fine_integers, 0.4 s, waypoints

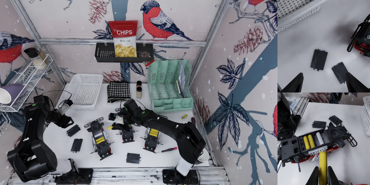R 227 88 166, -10 81 -58, 99 12 1, 14. L 272 379 159, 33 -21 -92, -49 -87 2, 70. Camera -117 -41 903, 64 -2 -77, 1 -100 3
22746,8844,16610,-15269,-17356,-7971,1357,27213,37921,15889,28720,-7536,5701,6985

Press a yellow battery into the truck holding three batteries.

19916,17089,13717,-11704,-19236,-6058,660,27222,37910,15895,28713,-7538,5714,7002
